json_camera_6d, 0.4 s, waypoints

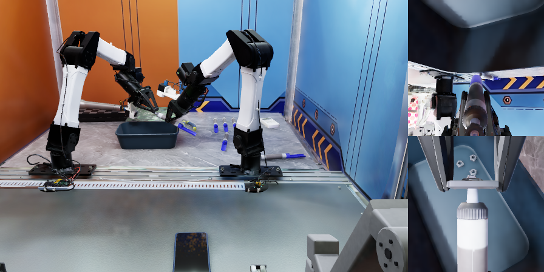R -134 -67 1294, -61 61 51, 41 -30 86, 18. L -200 -109 1311, 71 70 -9, 42 -30 86, 24. Camera 491, 0 -94 -34
{"right": {"position": [-0.134, -0.067, 1.294], "rotation": [-0.678, -0.732, 0.069, 0.412, -0.301, 0.860], "gripper": 0.018}, "left": {"position": [-0.200, -0.109, 1.311], "rotation": [-0.574, 0.644, 0.506, 0.416, -0.303, 0.857], "gripper": 0.024}}

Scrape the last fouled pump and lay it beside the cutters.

{"right": {"position": [-0.134, -0.069, 1.294], "rotation": [-0.675, -0.736, 0.063, 0.411, -0.304, 0.859], "gripper": 0.000}, "left": {"position": [-0.218, -0.118, 1.316], "rotation": [-0.583, 0.642, 0.498, 0.414, -0.293, 0.862], "gripper": 0.000}}
